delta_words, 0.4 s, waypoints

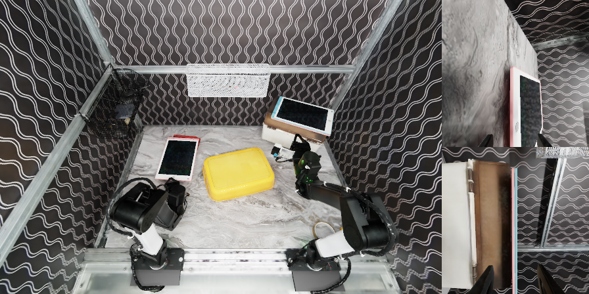R 340 654 560, 10 0 100, 0 -100 1, 47. L -242 839 437, -35 38 86, 2 -91 41, 51. Camera 882, 0 78 62, 100 0 0

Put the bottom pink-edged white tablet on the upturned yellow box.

R down 1 open 1 L right 5 down 5 away 45 tipaway 6 tipright 1 close 1
